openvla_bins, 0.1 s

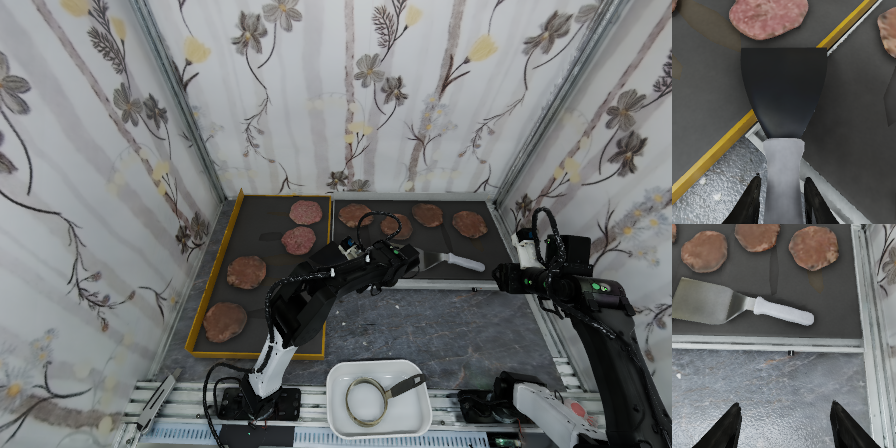R 437 128 732, -1 4 100, 100 1 1, 62. L 51 147 875, -41 11 90, 76 -51 41, 31. Camera 867, -1 -65 -76

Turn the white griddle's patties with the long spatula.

128 128 128 128 128 128 169 128 128 128 127 128 128 0
